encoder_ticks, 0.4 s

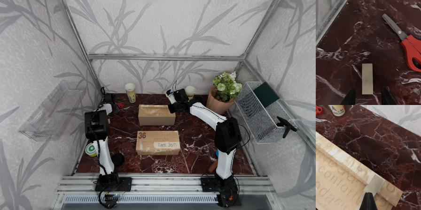R joints 29 113 94 -29 -4 -4, 463 -36 163, 56 38 -74, 56 -83 0, 0. L joints 10 124 87 -20 -10 -15, 515 429 37, 49 27 -83, 48 -88 1, 34. Camera -139 61 879, 65 -1 -76, 0 -100 1
2373,3331,3116,1721,2007,2005,0,2165,3458,3038,1818,1935,1872,34

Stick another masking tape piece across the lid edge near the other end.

2373,3331,3116,1721,2007,2005,0,2165,3477,3017,1855,1926,1867,34
